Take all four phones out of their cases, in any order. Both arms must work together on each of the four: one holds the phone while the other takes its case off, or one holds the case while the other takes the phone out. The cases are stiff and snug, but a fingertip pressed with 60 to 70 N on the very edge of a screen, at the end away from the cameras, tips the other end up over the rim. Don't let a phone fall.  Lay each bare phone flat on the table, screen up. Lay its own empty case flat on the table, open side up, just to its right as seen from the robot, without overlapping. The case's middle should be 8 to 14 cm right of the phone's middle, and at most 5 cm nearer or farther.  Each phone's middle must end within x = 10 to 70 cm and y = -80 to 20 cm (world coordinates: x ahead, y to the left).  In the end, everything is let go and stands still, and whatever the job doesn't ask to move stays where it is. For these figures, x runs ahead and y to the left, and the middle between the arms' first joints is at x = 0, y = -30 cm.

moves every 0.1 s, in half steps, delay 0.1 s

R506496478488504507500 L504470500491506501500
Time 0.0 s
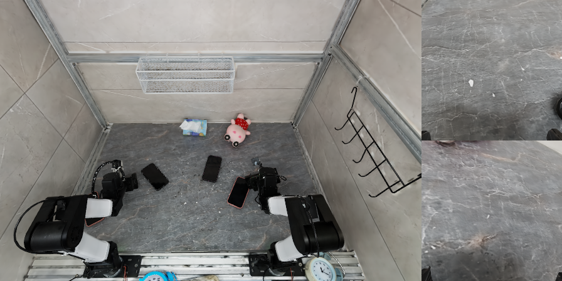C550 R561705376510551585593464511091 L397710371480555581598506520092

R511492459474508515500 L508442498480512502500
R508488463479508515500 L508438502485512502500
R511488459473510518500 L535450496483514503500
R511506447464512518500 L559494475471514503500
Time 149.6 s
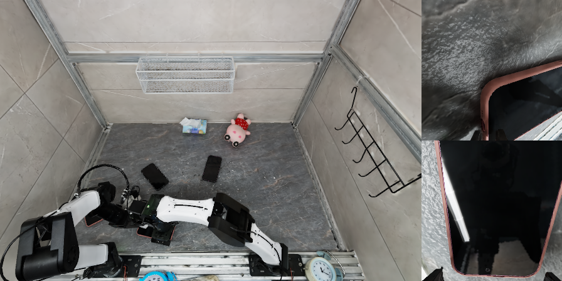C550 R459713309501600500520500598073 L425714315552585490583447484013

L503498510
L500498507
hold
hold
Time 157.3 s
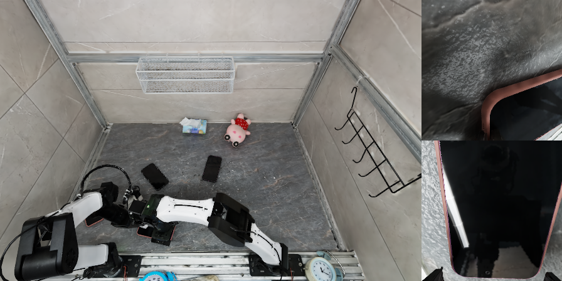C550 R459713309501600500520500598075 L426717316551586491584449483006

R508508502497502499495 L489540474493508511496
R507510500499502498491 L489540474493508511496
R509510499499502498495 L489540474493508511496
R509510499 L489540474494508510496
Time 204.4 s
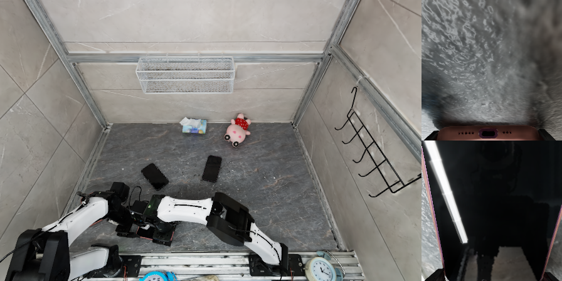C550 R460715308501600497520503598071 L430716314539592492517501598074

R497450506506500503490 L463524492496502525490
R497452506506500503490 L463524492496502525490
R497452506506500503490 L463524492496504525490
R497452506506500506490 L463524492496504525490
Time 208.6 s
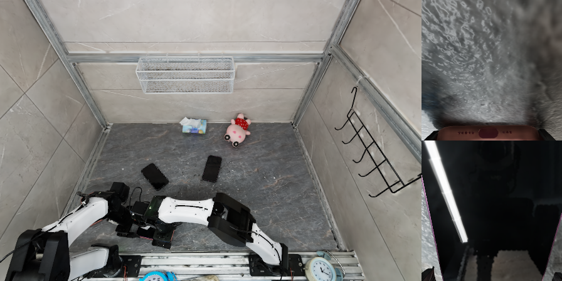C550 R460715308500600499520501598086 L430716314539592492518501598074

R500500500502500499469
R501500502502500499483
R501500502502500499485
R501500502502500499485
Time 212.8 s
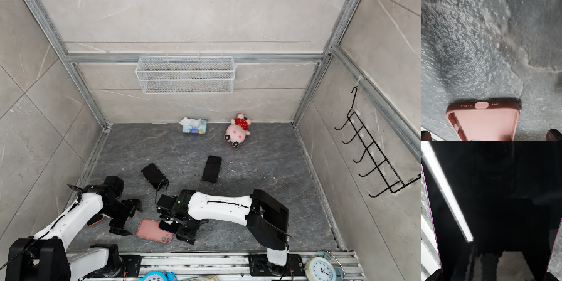C550 R485704309501600499533501594070 L426708316533594494525498597091

R579520528499534498490 L491472508513530502500
R579522528499536498490 L489472513514532501500
R573522527499534498490 L491472512513532502500
R576522527498534497490 L490472515514532504500
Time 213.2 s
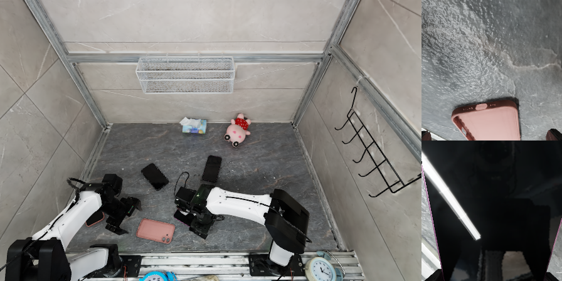C550 R498704313500600499550501587070 L423707318529596494539494592091

R576522527498534497490 L490474515514534504500
R575524526498532497490 L491476512513532502500
R580524525498532497490 L489476513511534503500
R580524525498532497490 L488474516512536505500
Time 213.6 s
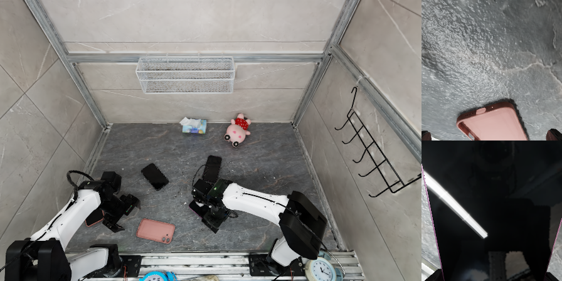C550 R510704318499600500565501576070 L421705319524597496553490584091

R577524525496530498490 L491474517512534505500
R579524524495530496490 L490474518512534505500
R580524523495530496490 L488474516512536505500
R575524521495528496490 L490474515511534503500
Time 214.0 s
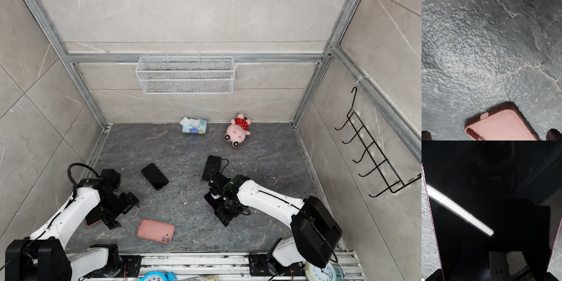C550 R524705324499600501580501559070 L418704322519598498568489572091

R578524519495528496490 L490474518511534503500
R579524521495526496490 L488474519510536506500
R577524517494524497490 L490474518510534506500
R578524519494524497490 L488474519510536506500
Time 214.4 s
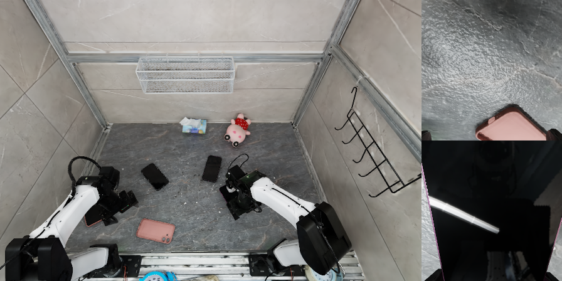C550 R535705328499600501589501545070 L416702323515599499578489561091

R575524517494522497490 L488474519510534506500
R569526515495520499490 L488474519510534506500
R542524505495510499490 L494478513508524502500
R532532502495506499490 L491476517509528504500
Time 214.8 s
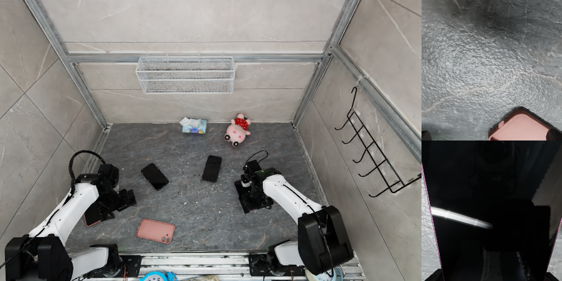C550 R547706333499600501596500529070 L413701325510599500587491548091

R527536503495504499490 L488474519510532506500
R525536499493504500490 L491474519510530506500
R517542497493500500490 L489474520509532507500
R506546494493496500490 L489474520509532507500
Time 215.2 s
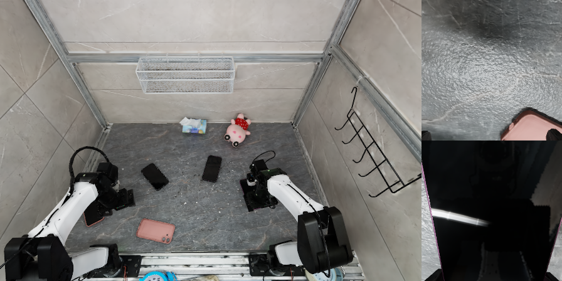C550 R551707334500600503597500524070 L411700327506600502593494535091

R501550490490496499490 L490474522509532507500
R501544490490496499490 L494476517508524502500
R500542493490496499490 L494478517506522503500
R502542492493496500490 L494478517506522503500
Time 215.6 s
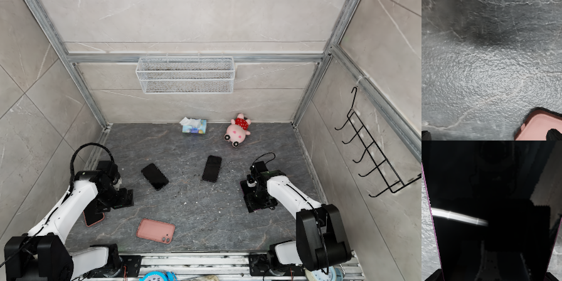C550 R552710334500600503597500524070 L409699328502600502598498521091

R501546490490496499490 L493476520507524505500
R502548487490496499490 L492474521509524504500
R501540490490498499490 L494476517508518502500
R501534490491498501490 L497478515506512499500
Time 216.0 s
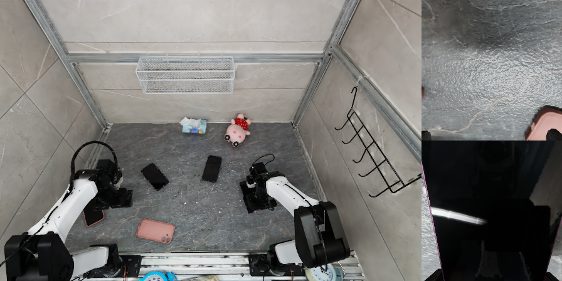C550 R552713334500600502597500525070 L407698329499600503599501511091

R501528490491498501490 L501480513505506497500
R502528487490496499490 L503482512505504497500
R504528486490496499490 L504482511505502497500
R503528485490498499490 L504482511507502496500
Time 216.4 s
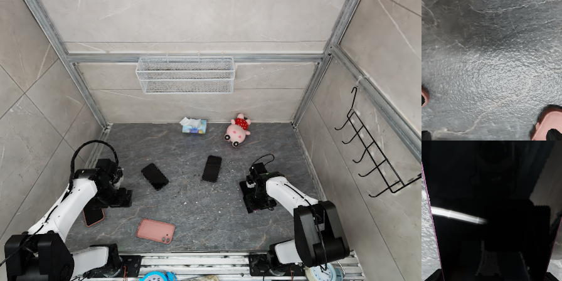C550 R551713335500600503597500525070 L407698330498600503600502508091

R504524486490498499490 L505484509505500497500
R502514492 L505490504
R500506500 L505494501
R501502497 L504496500
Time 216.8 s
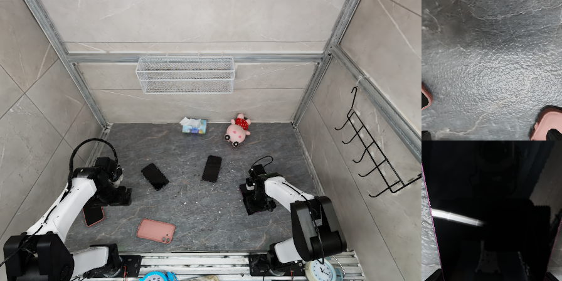C550 R552717334500600499597500526070 L407696331498600505600502507091

R500502496 L504496500
R500502493 L504496502
R500502493
R501500495
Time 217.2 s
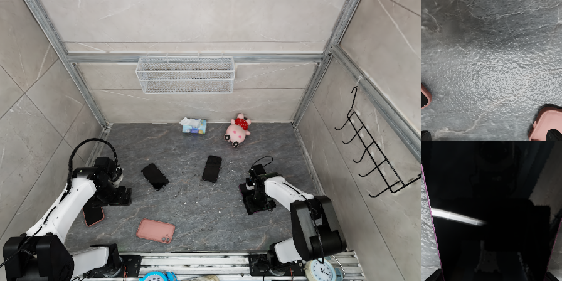C550 R552717334500600500597500526070 L407696331499600505600501507091

R500500496
hold
R499500498500500500516
R499500498500500500516
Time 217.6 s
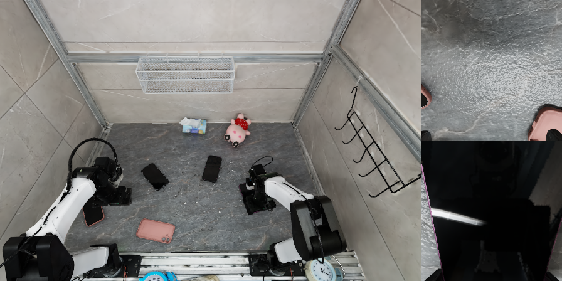C550 R552717334500600500597500526072 L407695331499600506600501507091

R499500498500500500513
hold
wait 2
R496470498
R494438497500498500500
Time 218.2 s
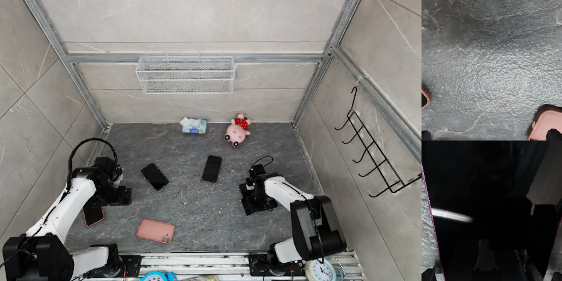C550 R552717334500600499597500526085 L407695331499600506600501508091

R465430492502490503506
R438430492507480508506
R437454484502482508500
R433470481501482509500
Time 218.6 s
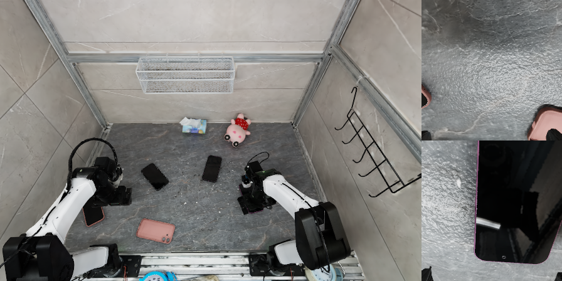C550 R545708332498600500593502536090 L407695331499600506600501508091

R426476485503482510500
R411474487506478510500
R432476495506484510500
R433478497508486509500
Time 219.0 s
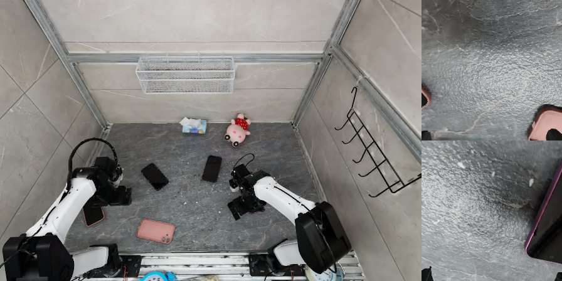C550 R535707328496600499588505547090 L407695331499600506600501508091

R429482497506484510500
R410480492509478511500
R428482500507484512500
R427482501509486511500
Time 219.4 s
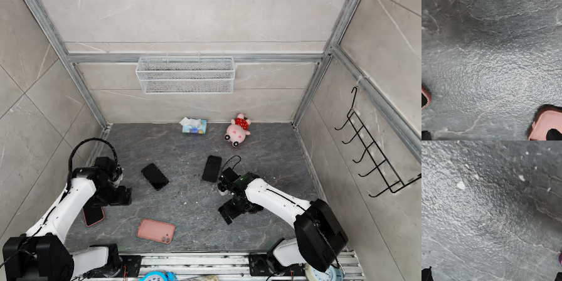C550 R523705324493600498581507559090 L407695331499600506600501508091

R419482501510484513500
R401480498511478515500
R420480503511484515500
R421480504511486515500
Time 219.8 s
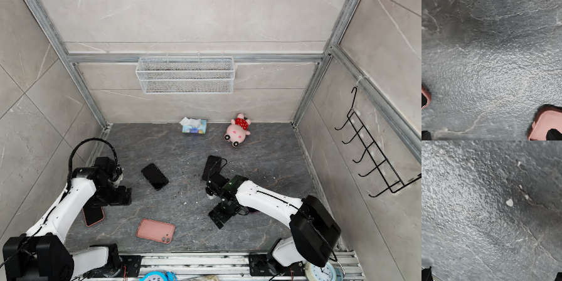C550 R513705322490599499573508568090 L407696331499600505600501508091

R415478501511482515500
R399478497512476516500
R418480502511482515500
R418480502511484515500
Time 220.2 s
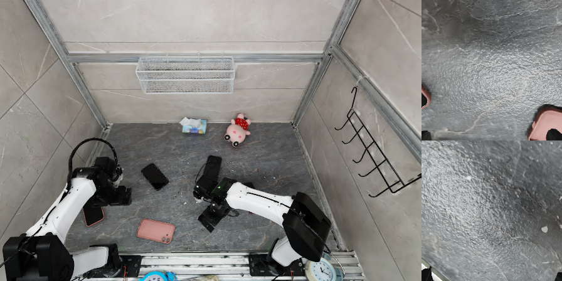C550 R503704319487599500566509575090 L407696331499600505600501508091

R412478500511482515500
R396476496513476518500
R416478498512480516500
R417478500512480516500
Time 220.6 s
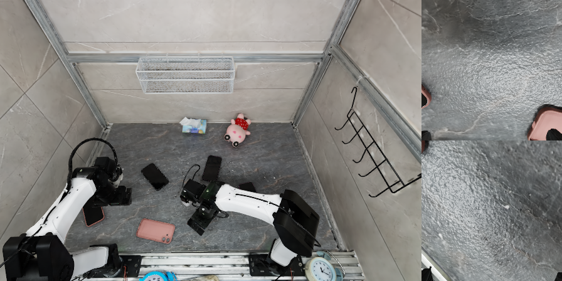C550 R492703317483599500557509582090 L407696331499600505600501508091

R411476499514478515500
R393476495515472517500
R413478498514478515500
R415478501514478515500
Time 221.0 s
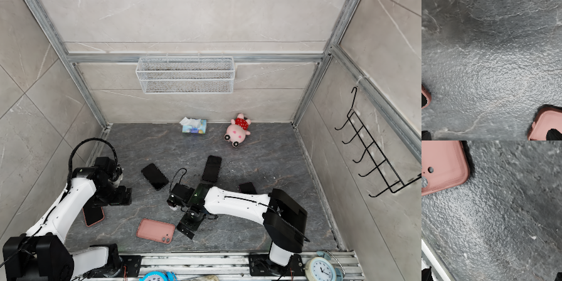C550 R481702314479598501547509588090 L407696331499600505600501508091

R411476499516476516500
R400474496516474516500
R414476495515478514500
R426476499514480515500
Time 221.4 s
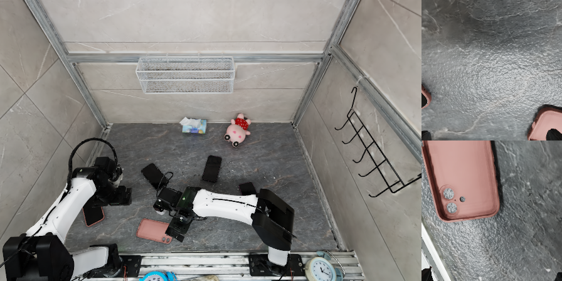C550 R469701312476597501535507594090 L407696331499600506600501508091

R435476503514484515500
R435478503513484514500
R437478502513486514500
R444480503513488514500
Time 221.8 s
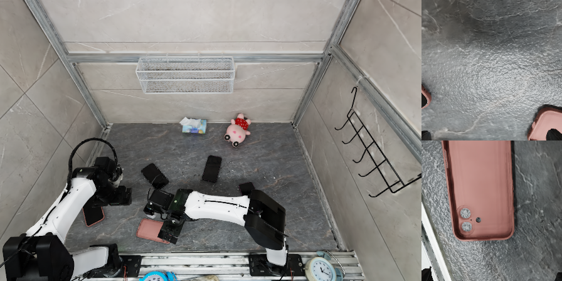C550 R462701310473596502528506596090 L407696331499600506600501508091

R452480505512490512500
R455478506512490512500
R453478507510492513500
R455478506510492513500
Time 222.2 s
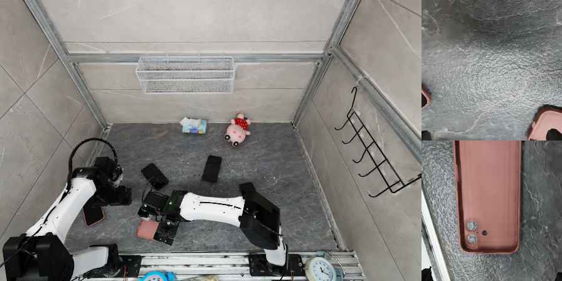C550 R459700310472596503524504597090 L407696331499600506600501508091

R456480505509492511500
R461480504509494511500
R466480506509496511500
R474482506508496509500
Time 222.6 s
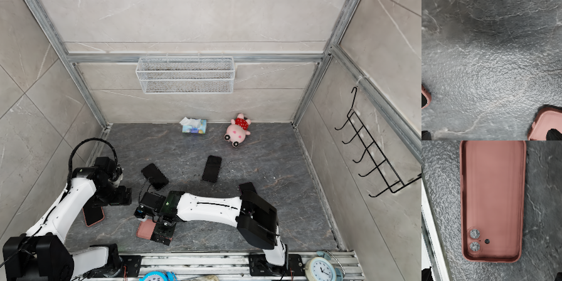C550 R457700309471596503521504598090 L407696331499600506600501508091

R475482508506498510500
R475482508506498510500
R475482508506498510500
R476482507506498510500
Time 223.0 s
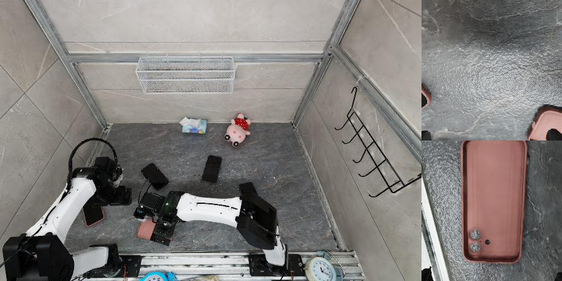C550 R456700310471596503521503598090 L407696331499600506600501508091

R482488506504498507500
R489494502
R496498500
hold
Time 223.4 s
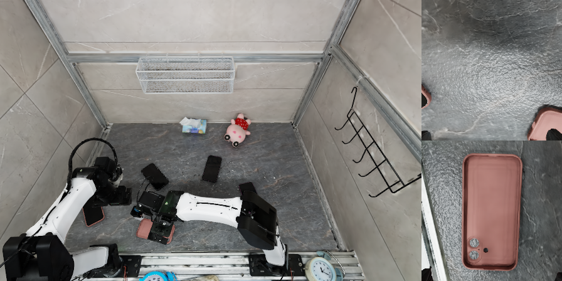C550 R453698310467594505520502598090 L407696331499600506600501508091

hold
hold
R488528500
R475554501
R470564501
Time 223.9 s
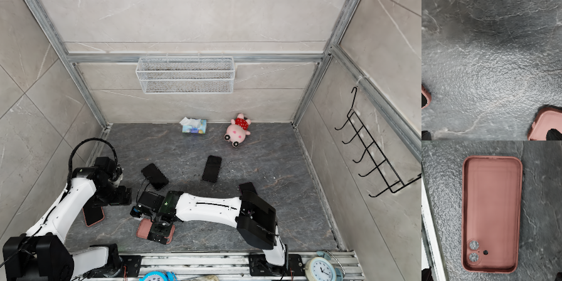C550 R453699310467594505519502598090 L407696331499600506600501508091

R473564502
R476550502
R479540503501504502500
R485534502
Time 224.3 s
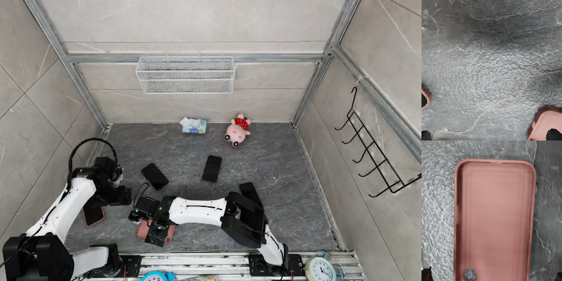C550 R448709311468595505519501598090 L407696331499600506600501508091

R488532500
R491524501
R492518502
R492518502
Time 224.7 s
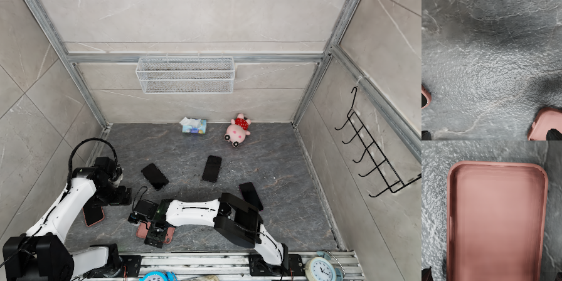C550 R446715311468595505518501598090 L407696331499600506600501508091

R494520501
R497522502
R497518502
R498510501
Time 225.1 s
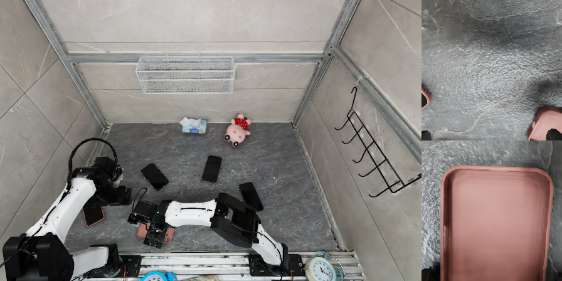C550 R445717311468595505518501598090 L407696331499600506600501508091

R500506500
hold
hold
R502504499
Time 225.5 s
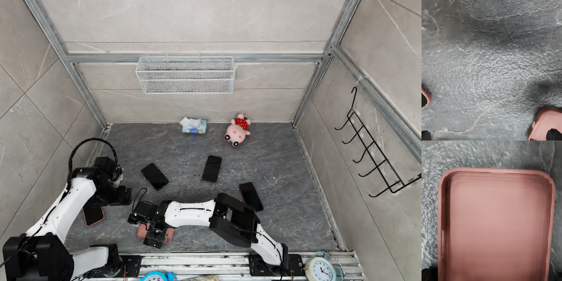C550 R445718311468594505519501598090 L407696331499600506600501508091

R503504498
R503504498
R504504500
R504504500
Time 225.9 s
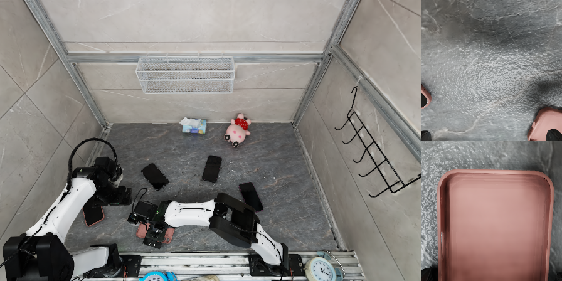C550 R445718311467594506520501598090 L407696331499600506600501508091

R504504500
R504504500
R504504500
R504504500
R504504500
R503502501
R503502501
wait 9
R502502499500500500469
R502502499500500500469
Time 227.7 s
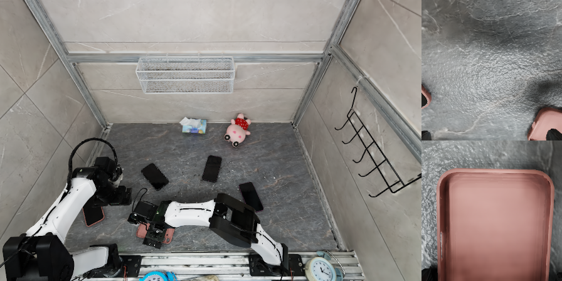C550 R445718311468594506520501598084 L407696331499600506600501508091

R503502498500500500483
R502502499500500500487
R502502499500500500487
R502502499500500500487
R513474502500502500490
R524448505499504498490
R548436511499510498490
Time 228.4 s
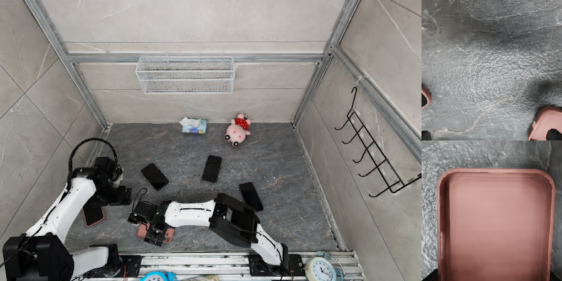C550 R445718311468595506521501598074 L407696331499600506600501508091

R570422517499516498490
R553426520499514503490
R550434526501518509490
R556452528502520508490
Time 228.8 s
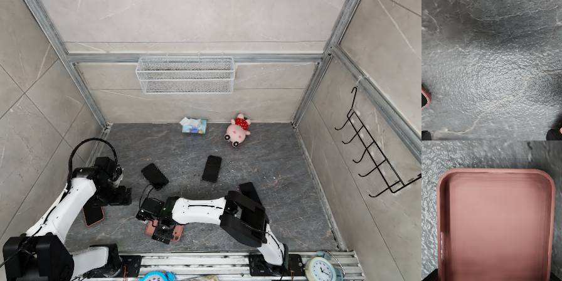C550 R455713313473596506525501597074 L407696331499600506600501508091

R576464527501524506490
R545460525503518510490
R538454529505520513490
R541456531505520513490
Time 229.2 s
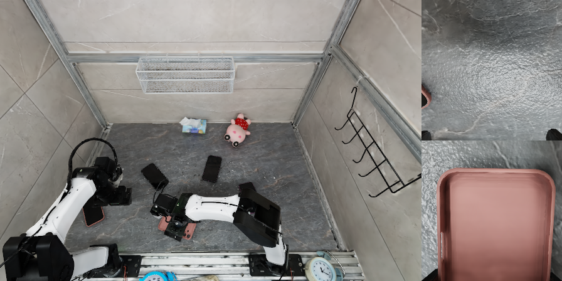C550 R467713315477597507534502594074 L407696331499600506600501508091

R563462533504524511490
R544460532504520511490
R540460532507520512490
R544464532507520512490
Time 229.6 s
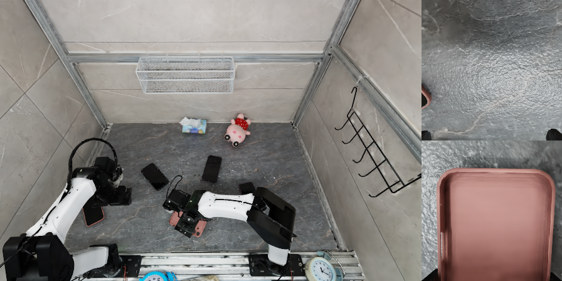C550 R478712319478597508543502590074 L407696331499600506600501508091

R565470532506522510490
R546468531506518510490
R543466533509518511490
R549470532509518511490
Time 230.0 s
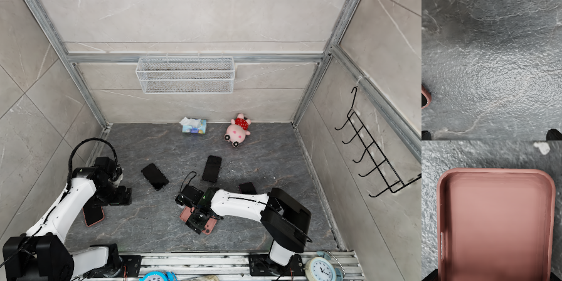C550 R489711322479597511552502585074 L407696331499600506600501508091

R568474532507522508490
R548470530508518509490
R546470531508516509490
R556476528507516508490
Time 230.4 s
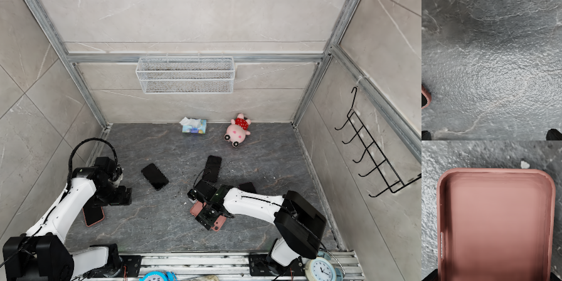C550 R500710326480597514561501580074 L407696331499600506600501508091

R571478530506520506490
R550476526507514508490
R549478525506512506490
R558480524506512506490
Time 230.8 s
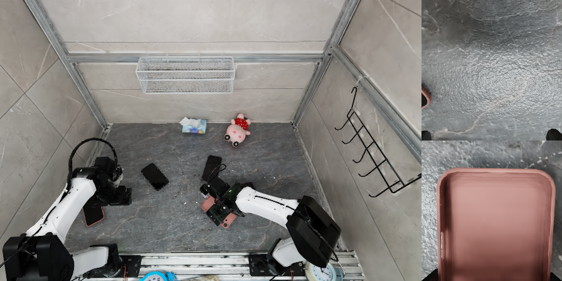C550 R510710329481597517569501573074 L407696331499600506600501508091

R574482528506516503490
R554480522507512505490
R551482519506510506490
R556484521505510504490
